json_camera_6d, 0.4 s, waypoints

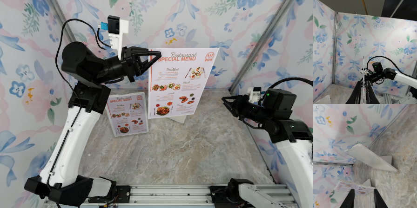R 320 -12 588, -42 -35 83, 52 66 54, 29. L -1 -138 357, 96 -29 -6, 15 67 -72, 8. Camera 797, 0 -63 -78
{"right": {"position": [0.320, -0.012, 0.588], "rotation": [0.741, -0.665, 0.093, 0.522, 0.657, 0.545], "gripper": 0.029}, "left": {"position": [-0.001, -0.138, 0.357], "rotation": [-0.250, -0.683, -0.686, 0.154, 0.672, -0.725], "gripper": 0.008}}

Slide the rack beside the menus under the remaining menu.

{"right": {"position": [0.309, -0.040, 0.625], "rotation": [0.574, -0.818, -0.023, 0.596, 0.398, 0.698], "gripper": 0.065}, "left": {"position": [-0.048, -0.172, 0.349], "rotation": [-0.205, -0.765, -0.611, 0.154, 0.591, -0.792], "gripper": 0.000}}
